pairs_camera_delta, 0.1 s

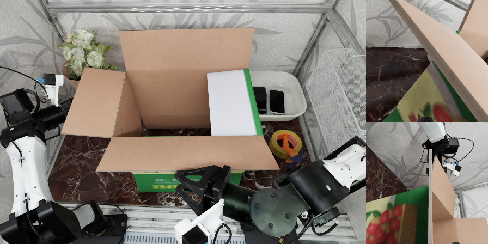R -3 120 436, -88 -20 42, -5 -86 -51, 37. L -298 -69 697, 70 -47 54, 67 15 -73, 0. Camera 878, -3 -56 -83

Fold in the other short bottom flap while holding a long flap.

R: position x=+24 y=-14 z=+28 rotation rx=+2.8 ry=+10.7 rz=+6.2 | L: grip=+1
